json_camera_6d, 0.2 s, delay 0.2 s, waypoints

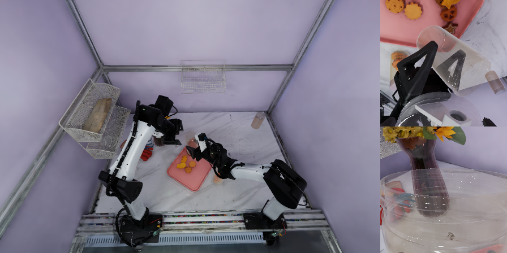R 10 98 853, -72 -40 57, 69 -47 55, 63. L -48 49 737, 46 39 79, 11 -91 39, 66. Camera 899, 0 -63 -78
{"right": {"position": [0.010, 0.098, 0.853], "rotation": [-0.051, -0.787, -0.614, 0.693, -0.471, 0.546], "gripper": 0.063}, "left": {"position": [-0.048, 0.049, 0.737], "rotation": [-0.879, 0.094, 0.468, 0.109, -0.915, 0.389], "gripper": 0.066}}

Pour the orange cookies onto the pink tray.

{"right": {"position": [0.010, 0.097, 0.831], "rotation": [-0.397, -0.289, -0.871, 0.665, -0.745, -0.056], "gripper": 0.051}, "left": {"position": [-0.048, 0.048, 0.737], "rotation": [-0.880, 0.092, 0.465, 0.111, -0.914, 0.390], "gripper": 0.050}}
